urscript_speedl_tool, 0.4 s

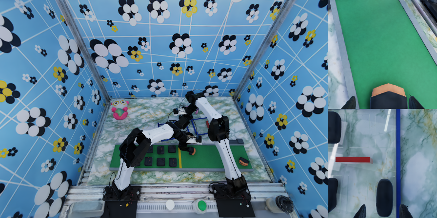R 122 830 577, -48 87 -12, -20 2 98, 39. L 172 805 348, 66 71 -25, -34 -1 -94, 63. Camera 893, -1 77 63, 100 1 0

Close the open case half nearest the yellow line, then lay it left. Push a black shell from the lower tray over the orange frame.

speedl(in_tool([-0.006, 0.004, -0.001, -0.04, 0.00, 0.02]), a=5) # right
rq_move(151) # right
speedl(in_tool([-0.006, 0.010, -0.002, 0.00, 0.00, 0.00]), a=5) # left
rq_move(82) # left
